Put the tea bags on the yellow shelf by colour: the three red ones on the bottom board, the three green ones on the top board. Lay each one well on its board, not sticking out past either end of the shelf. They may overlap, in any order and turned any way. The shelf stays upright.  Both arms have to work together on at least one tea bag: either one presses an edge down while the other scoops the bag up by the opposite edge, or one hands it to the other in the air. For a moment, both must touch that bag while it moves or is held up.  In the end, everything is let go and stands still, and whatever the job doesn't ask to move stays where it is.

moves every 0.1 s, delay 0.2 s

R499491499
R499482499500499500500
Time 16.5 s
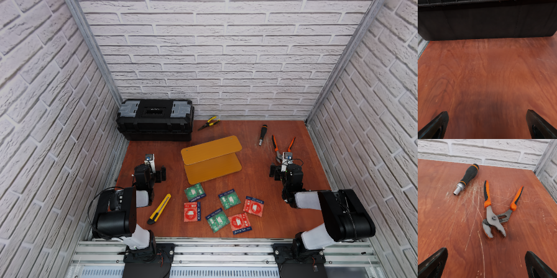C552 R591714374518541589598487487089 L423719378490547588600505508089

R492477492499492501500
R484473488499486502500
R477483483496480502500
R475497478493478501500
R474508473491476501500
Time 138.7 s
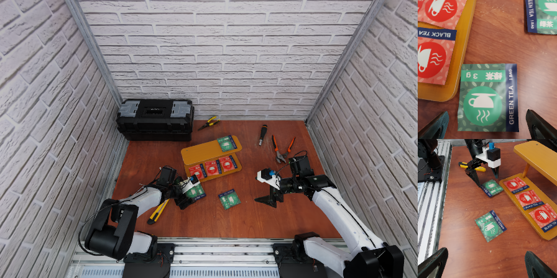C552 R548688331419556519522499598089 L477729345556576531549499413089

L501496502
L500497502
L500498502
hold
hold
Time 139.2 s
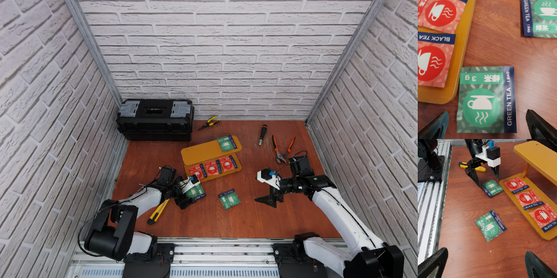C552 R548688331419556519522499598089 L478728345558576531549499413089

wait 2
L502503502500501500500
L504508502500503500500
L504508502
L503511500
L502510500
L502511500
L501514498
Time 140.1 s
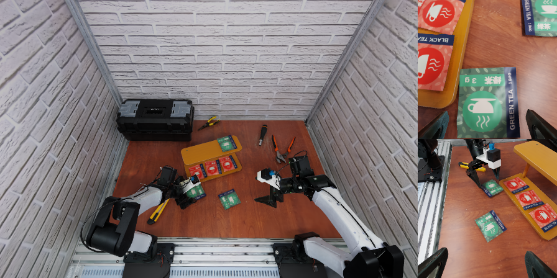C552 R548688331419556519522499598089 L479729346558575531547500412089

L500515496
L500514494
L499515493497500500500
L499515492497500500500
L499514492496500500500
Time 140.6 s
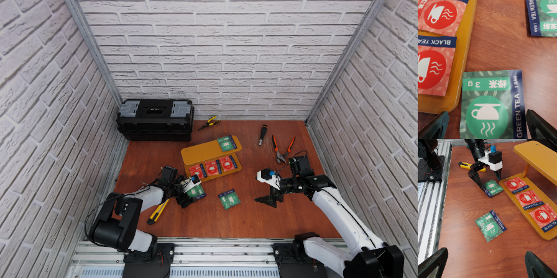C552 R548688331419556519522499598089 L479731348559574533547502412089

L499512492496500501500
L499510492496500501500
L499510492496500501500
L499510492496500501500
L499510492496500501500
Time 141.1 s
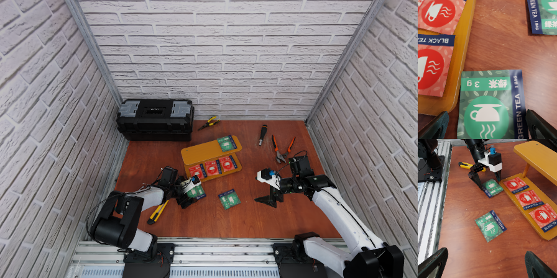C552 R548688331419556519522499598089 L479732348559574533547502412089

L498509492496500501500
L498509492496500501500
L497508492496500501500
L496508493496499502500
L496507494496499502500
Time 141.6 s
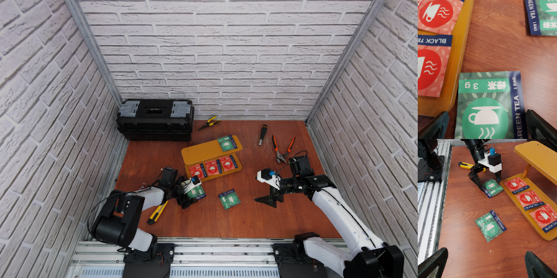C552 R548688331419556519522499598089 L480732348560573532546501411089

L496506495497499503500
L496506495497499503500
L496506495497499503500
L496506495497499502500
L496505495497499502500
L497504496
L497505496
L497504496
L497504496
L497504496
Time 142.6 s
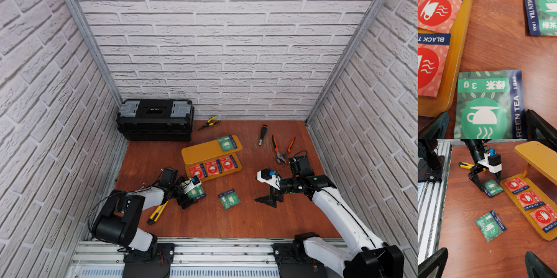C552 R548688331419556519522499598089 L480733347560573532546500411089

L497504496
L497504496
L497504496
L497504496
L497504496
L497504496498500502484
L497504496498500502484
L496504498499500502491
L496504499500499502495
L496503499
L497503499
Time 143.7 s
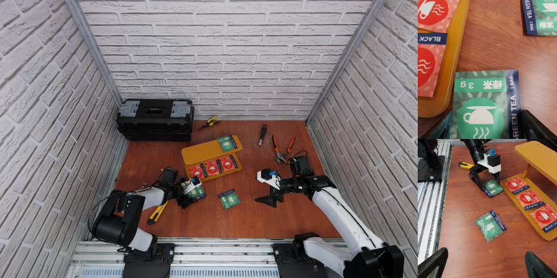C552 R548688331419556519522499598089 L480733346561573530546499411077

L496504499500499502506
L496504499
L496504499
L496503499
L496503499
L496503499
L496504499
L496504499
L496504499
L496503499
L496504499
L496504499
L496503499
L497496497
L498490496
L499481495
L500472496
L502468500
L506463507504500497500
L509464516507500495500
L511466522510500494500
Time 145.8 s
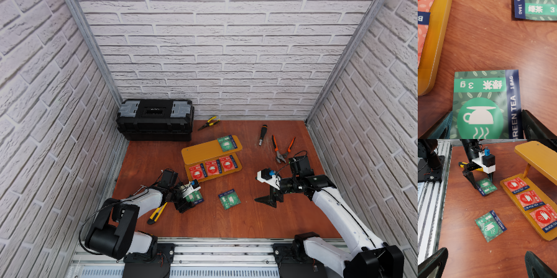C552 R548688331419556519522499598089 L477732338554581523547494412077

L512469523511500493500
L512470524512500492500
L513469526513500492500
L513468527514500492500
L513471525513500492500
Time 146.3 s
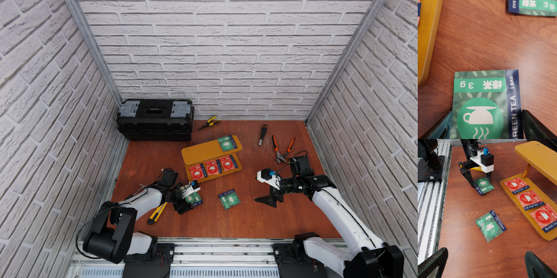C552 R548688331419556519522499598089 L477731337553582521547493412077

L511479519509500493500
L508489510505501495500
L505495504502501497500
L503498502
hold
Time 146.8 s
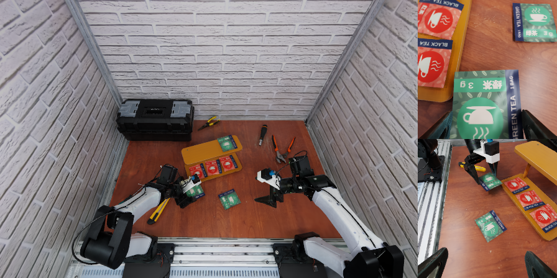C552 R548688331419556519522499598089 L480724344558576530547499412077

hold
hold
L499502499
L499502499
L499502499
L499502499
L499502499
L499502499
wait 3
L504488501500496501500
L509475502500491501500
L515454504500484501500
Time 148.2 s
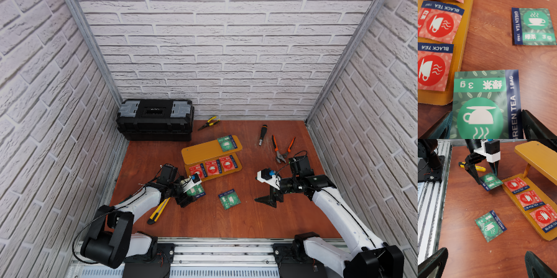C552 R548688331419556519522499598089 L480723344559575530547499411077

L516440508500477501500
L515436510498471502500
L512441511496467503500
L508452514494464503500
L504459518494463503500
